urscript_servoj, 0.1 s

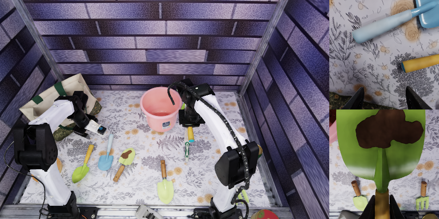R joints 23 100 105 -87 5 21, 318 -190 215, 16 -3 -99, 2 -100 3, 19. L joints 1 108 86 -66 6 113, 360 297 85, 4 -9 -100, -93 37 -7, 60. Camera -142 -85 881, 64 1 -77, 1 -100 0
servoj([0.3959, 1.7377, 1.8243, -1.5153, 0.0928, 0.3583]) # right
rq_move(203) # right
servoj([0.0114, 1.8884, 1.4944, -1.1505, 0.1030, 1.9701]) # left
rq_move(92) # left

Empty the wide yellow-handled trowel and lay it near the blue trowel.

servoj([0.3990, 1.8580, 2.0111, -1.5358, 0.1425, 0.1215]) # right
rq_move(255) # right
rq_move(91) # left
